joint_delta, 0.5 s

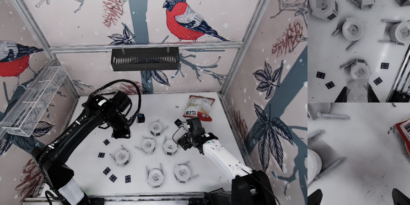R joints 17 75 45 -26 5 -29, 322 -228 113, 55 8 -83, 59 -74 32, 95. L joints -34 100 108 -87 10 38, 265 85 243, 5 -24 -97, -96 -28 3, 28. Camera -97 -62 895, 65 2 -76, 0 -100 -3

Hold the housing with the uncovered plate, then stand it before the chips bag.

R586645686265477401500 L496486517492509506495
